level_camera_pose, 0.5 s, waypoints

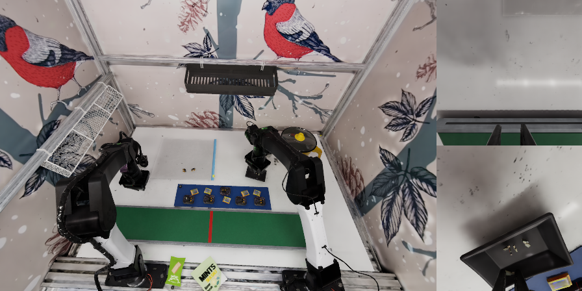R 184 760 505, 1 100 -1, 67 -1 -74, 7. L -320 731 392, 0 100 -1, 100 0 -4, 20. Camera 809, 1 75 66, 100 -1 0
R546690376501600499567499426007 L420683348500600499600500496020

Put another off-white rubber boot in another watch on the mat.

R546688376500600500567500426002
